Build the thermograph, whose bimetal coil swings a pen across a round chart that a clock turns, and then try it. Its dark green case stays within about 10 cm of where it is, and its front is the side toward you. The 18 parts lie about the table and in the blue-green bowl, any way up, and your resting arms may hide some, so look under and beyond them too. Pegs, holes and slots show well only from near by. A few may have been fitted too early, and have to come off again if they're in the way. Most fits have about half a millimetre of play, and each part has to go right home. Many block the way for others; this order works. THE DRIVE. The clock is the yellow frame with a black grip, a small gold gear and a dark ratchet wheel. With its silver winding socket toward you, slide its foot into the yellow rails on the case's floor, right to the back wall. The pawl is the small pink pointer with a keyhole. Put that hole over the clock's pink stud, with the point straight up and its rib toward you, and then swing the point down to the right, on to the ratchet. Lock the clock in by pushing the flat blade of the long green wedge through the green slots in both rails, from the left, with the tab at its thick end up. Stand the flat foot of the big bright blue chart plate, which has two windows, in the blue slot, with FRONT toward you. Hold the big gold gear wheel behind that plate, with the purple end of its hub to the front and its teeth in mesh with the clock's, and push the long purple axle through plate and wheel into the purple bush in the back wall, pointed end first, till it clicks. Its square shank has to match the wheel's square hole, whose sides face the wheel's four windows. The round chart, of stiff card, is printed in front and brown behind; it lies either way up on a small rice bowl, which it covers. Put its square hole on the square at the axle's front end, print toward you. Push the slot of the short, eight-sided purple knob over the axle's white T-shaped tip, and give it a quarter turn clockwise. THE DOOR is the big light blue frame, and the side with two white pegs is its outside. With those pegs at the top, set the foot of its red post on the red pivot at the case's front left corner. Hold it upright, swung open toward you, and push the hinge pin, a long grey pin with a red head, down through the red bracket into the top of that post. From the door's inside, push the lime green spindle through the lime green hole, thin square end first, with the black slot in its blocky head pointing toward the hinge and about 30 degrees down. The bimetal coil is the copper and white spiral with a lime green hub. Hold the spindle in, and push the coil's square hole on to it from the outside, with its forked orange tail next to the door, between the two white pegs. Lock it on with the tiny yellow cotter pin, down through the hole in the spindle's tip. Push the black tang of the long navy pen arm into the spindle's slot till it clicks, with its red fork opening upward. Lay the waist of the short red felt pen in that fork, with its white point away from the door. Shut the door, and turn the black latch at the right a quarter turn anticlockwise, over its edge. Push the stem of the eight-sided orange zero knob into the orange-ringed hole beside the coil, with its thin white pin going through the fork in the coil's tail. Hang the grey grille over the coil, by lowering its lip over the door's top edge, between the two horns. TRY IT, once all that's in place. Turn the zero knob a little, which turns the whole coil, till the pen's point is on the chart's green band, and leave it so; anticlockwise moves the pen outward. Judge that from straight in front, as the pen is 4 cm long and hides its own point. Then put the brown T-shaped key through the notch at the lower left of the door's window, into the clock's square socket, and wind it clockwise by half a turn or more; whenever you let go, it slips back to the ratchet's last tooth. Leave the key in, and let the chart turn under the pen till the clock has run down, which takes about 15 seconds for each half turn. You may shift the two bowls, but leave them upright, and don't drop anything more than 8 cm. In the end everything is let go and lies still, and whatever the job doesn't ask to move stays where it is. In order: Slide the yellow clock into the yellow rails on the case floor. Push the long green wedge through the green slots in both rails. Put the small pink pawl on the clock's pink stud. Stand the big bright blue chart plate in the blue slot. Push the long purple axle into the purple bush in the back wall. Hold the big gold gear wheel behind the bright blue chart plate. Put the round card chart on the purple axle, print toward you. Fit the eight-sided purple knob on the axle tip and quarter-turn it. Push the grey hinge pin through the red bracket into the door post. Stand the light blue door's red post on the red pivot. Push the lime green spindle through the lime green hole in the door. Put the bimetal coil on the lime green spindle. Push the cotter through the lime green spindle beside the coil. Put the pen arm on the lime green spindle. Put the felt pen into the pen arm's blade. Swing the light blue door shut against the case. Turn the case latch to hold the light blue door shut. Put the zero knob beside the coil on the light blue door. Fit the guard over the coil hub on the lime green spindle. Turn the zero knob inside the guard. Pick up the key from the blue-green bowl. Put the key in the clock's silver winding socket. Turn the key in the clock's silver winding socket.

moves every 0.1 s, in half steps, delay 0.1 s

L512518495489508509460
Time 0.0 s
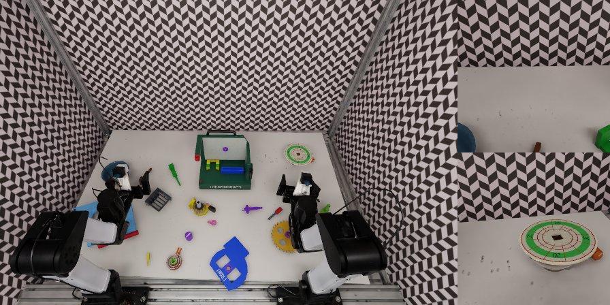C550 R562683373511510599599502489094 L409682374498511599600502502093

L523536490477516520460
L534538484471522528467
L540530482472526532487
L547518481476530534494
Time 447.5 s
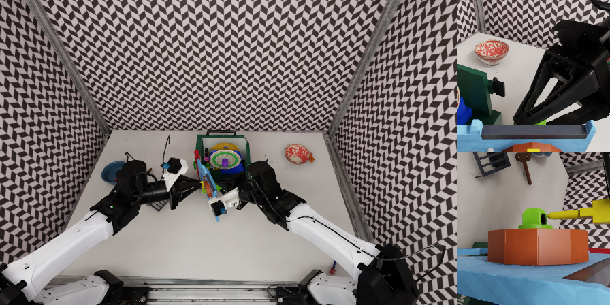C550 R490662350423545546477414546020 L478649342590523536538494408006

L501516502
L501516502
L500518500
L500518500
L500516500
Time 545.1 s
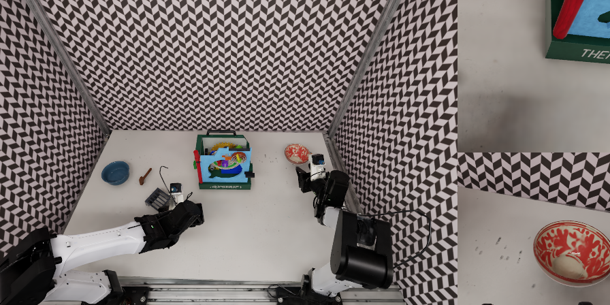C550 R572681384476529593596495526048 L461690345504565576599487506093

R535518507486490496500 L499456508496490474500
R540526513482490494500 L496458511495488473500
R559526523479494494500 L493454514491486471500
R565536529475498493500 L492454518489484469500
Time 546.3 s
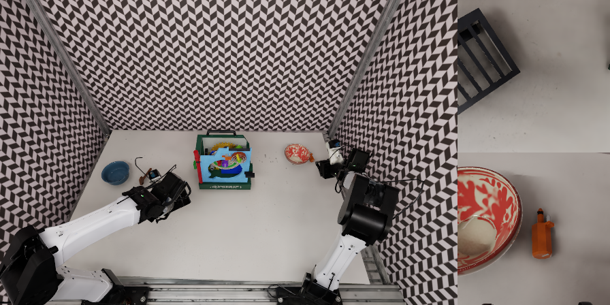C550 R597697403481560578597500524048 L446688349493585552589482542093

R503552543475498495500 L486474517483480478500
R502544546479498494500 L480476517479478476500
R496530532486496493500 L473474521476474476500
R488520513490496495500 L470476521476472476500
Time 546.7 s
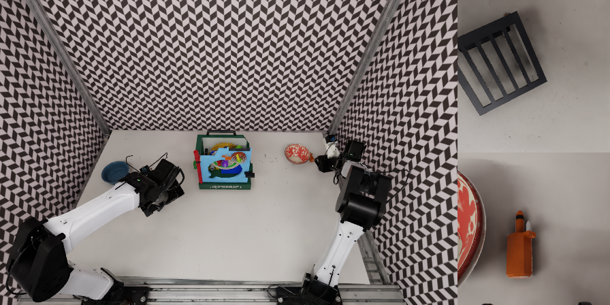C550 R600704412483567572597500523048 L440688351491592538581485556093

R483514493492496497500 L470478518475472477500
R486510493493496498500 L471478515473472475500
R486508496495496497500 L470478523478474477500
R485506497496494498500 L474476528483476480500
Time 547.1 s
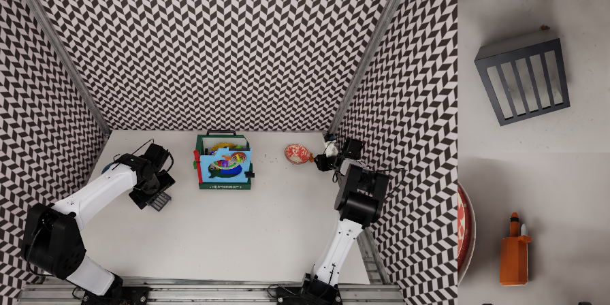C550 R600705413484569570597500522048 L432688355492598521568490572093

R489504499496494498500 L487476525491484484500
R492502499 L490476519494486484500
L490476516494486484500
L489476518495486485500
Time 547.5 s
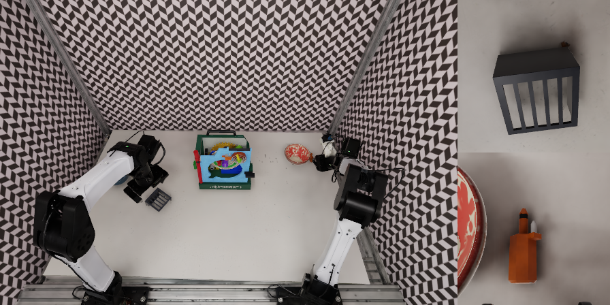C550 R599706412483571569597500524048 L427688358495599509560496580093

L492478518497488487500
L500480513501492489500
L503478513502494490500
L502478517504494489500
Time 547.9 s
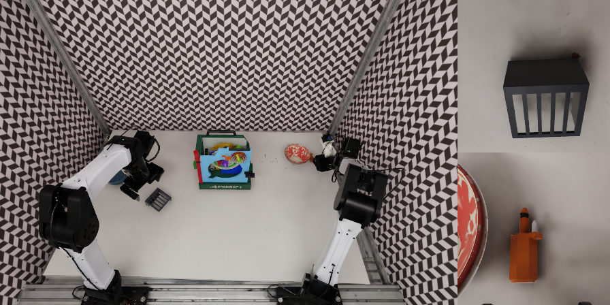C550 R599706412483571569597500525048 L423688359497600502554500584093

L498478523505492490500
L497478524505492490500
L500478518506494492500
L506478516509496492500
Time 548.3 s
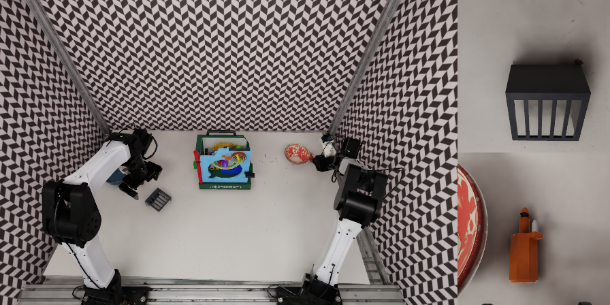C550 R599706412483571568597500525048 L422688361498600498551502586093

L509478513509498492500
L510478512510498494500
L510478515510498494500
L509478513512498492500
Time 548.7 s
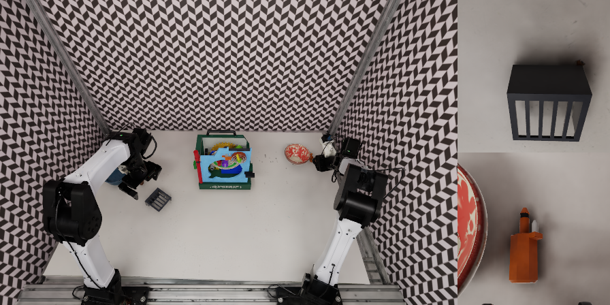C550 R599706412483571568597500525048 L421688361499600497551503586093

L509478513510500494500
L506482510509500495500
L504482510509500498500
L501486507507500499500
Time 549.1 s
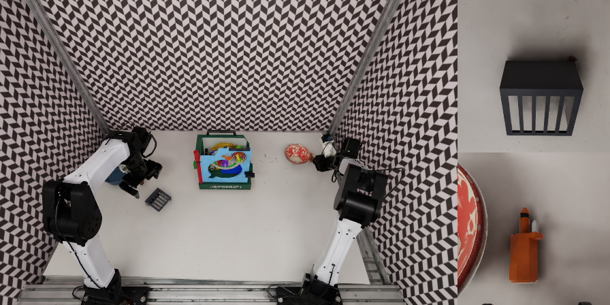C550 R599706412483571568597500525048 L422687362501600499550501586093

L500488506507500499500
L500492503
L498496501
hold
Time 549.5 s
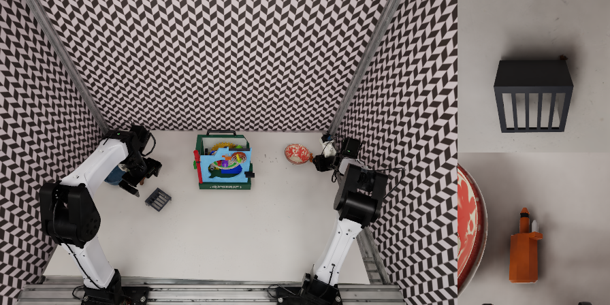C550 R599706412483571568597500525048 L423685363502600502550497586093

L499506498
L500506497
L500506497
L499506496
L499506496
L500506497
L500506497
L500504497
L500504497
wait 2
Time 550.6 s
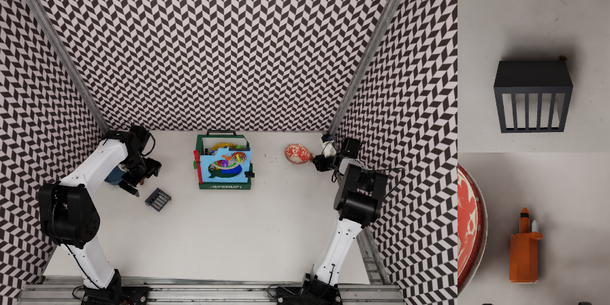C550 R599706412483571568597500525048 L423685362502600503550497586093

hold
R499488514517498501487 L502518509502500499500
R498476528533496501487 L503536519503502497500
R497484527539496506493 L503554519502502496500
R494494518539496508500 L503566519
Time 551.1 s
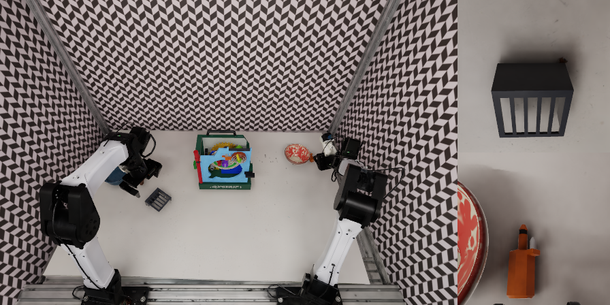C550 R598704415482565574596497527035 L423688363502600503550496586093

R495516504530496511500 L502576514496500495500
R495536494523498512500 L499576511493500495500
R499530490515500508500 L500554513
R505524493509502508500 L501544510
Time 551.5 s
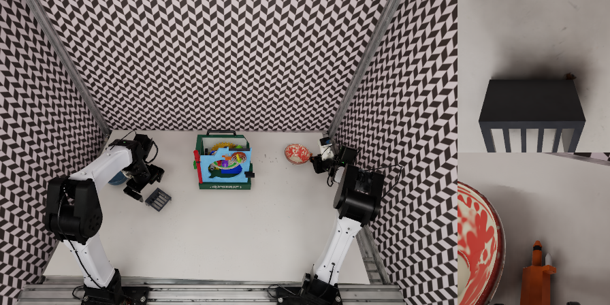C550 R595708416476553581595498530035 L422698363503600500549498587093

R507516499507504505500 L502538509
R508514503505504503500 L503542503
R507518502 L502544499497502500500
R506516500 L503538500
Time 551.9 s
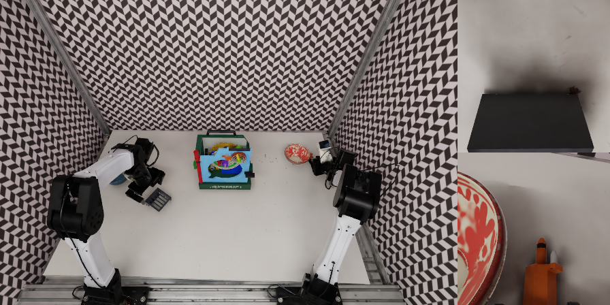C550 R595711417475550583595498530035 L422703363504600501549497587093

R505510503 L501532502
R507506505 L503530500496504498500
R508504506 L502530499
R507502508 L503528497
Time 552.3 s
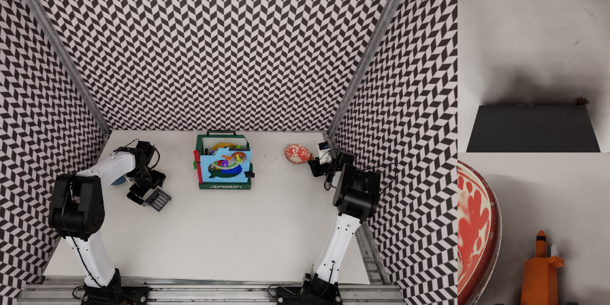C550 R595713417475550583595499530035 L422707363504600500549498587093

R505502512 L503524497
R503506513 L502516499
R502506511 L502514499
R502504506 L502514499
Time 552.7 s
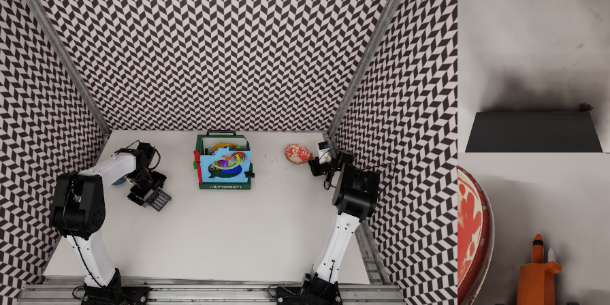C550 R595714418474550583595499530035 L423708363504600500549498587093

R505500503 L500514497
R508498503 L500512497
R508496503 L500506497
R508498503
